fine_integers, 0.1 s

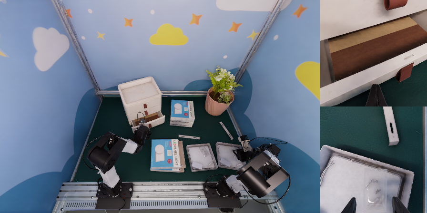R 209 -462 61, 60 11 -79, 16 -99 -2, 48. L 380 166 52, 85 -3 -52, -3 -100 1, 0. Camera -127 59 897, 65 -1 -76, 0 -100 1
20934,-46249,6076,-29044,-2279,-9837,4786,37982,16609,5213,27181,-351,15245,0

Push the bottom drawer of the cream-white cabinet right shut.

20941,-46238,6074,-29047,-2266,-9812,4706,41245,18735,5781,26131,-351,17223,0
